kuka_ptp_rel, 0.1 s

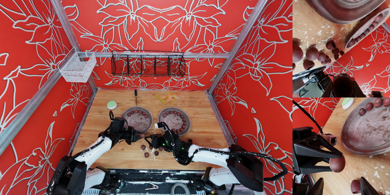R joints 56 82 32 27 -5 43, 218 42 127, 45 80 -40, 48 -59 -65, 51. L joints -18 72 33 -9 46 -97, 238 95 115, 22 -83 -51, 78 -17 60, 29. Camera -92 60 861, 66 0 -75, 1 -100 1

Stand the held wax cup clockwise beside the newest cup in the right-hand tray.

R: PTP_REL {A1 0.01, A2 0.05, A3 0.06, A4 -0.09, A5 -0.04, A6 -0.01}
R: GRIP(52.3)
L: PTP_REL {A1 0.00, A2 -0.06, A3 0.00, A4 0.15, A5 0.07, A6 -0.14}
L: GRIP(23.2)
